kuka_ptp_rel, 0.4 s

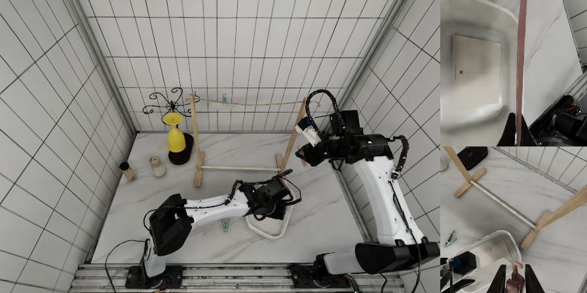R joints 5 83 103 -73 -18 -24, 333 -222 330, 52 36 -77, 57 -82 0, 19. L joints -66 111 89 -33 4 -44, 198 -160 136, 16 -56 -81, -43 -78 45, 1. Camera -117 67 896, 64 0 -76, 0 -100 0

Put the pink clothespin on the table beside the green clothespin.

R: GRIP(12.6)
L: PTP_REL {A1 -0.09, A2 2.99, A3 -7.40, A4 10.43, A5 -0.69, A6 -0.49}
L: GRIP(0.0)
